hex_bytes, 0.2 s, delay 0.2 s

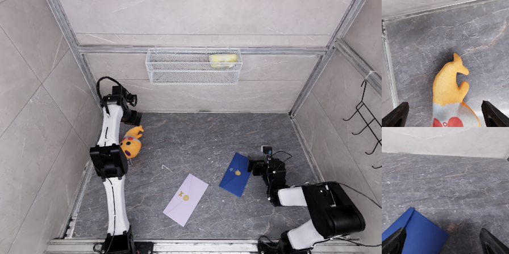R 334 829 494, -3 38 92, 100 -2 4, 90. L -309 764 668, -4 92 39, 99 10 -12, 90. Camera 905, 1 77 64, 100 -1 0

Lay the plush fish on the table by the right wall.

80080080080080080000077D7F89017ED76A7CA000
